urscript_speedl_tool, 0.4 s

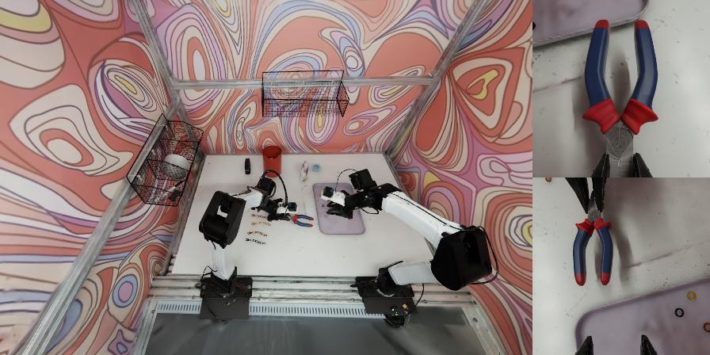R 239 744 422, -59 78 19, 27 -3 96, 32. L 67 835 435, 70 70 -9, -23 11 -97, 16. Camera 880, -3 78 63, 100 4 0

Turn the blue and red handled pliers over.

speedl(in_tool([-0.014, 0.000, 0.019, 0.00, -0.02, -0.03]), a=5) # right
rq_move(168) # right
speedl(in_tool([-0.010, 0.000, 0.009, 0.01, -0.01, 0.00]), a=5) # left
rq_move(252) # left
